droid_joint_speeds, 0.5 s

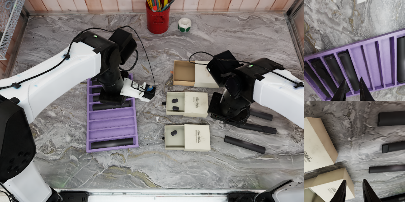R joints 25 92 63 -61 1 47, 241 -194 74, -3 -1 -100, -37 -93 2, 28. L joints -29 110 86 -66 4 69, 303 116 81, -4 -6 -100, -99 15 3, 22. Camera 29 8 693, 40 1 -92, 0 -100 -1

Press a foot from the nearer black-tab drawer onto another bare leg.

[-0.34, 0.00, -0.06, 0.05, 0.01, 0.39, 0.70, -0.14, 0.14, 0.18, -0.03, 0.01, -0.12, 0.77]
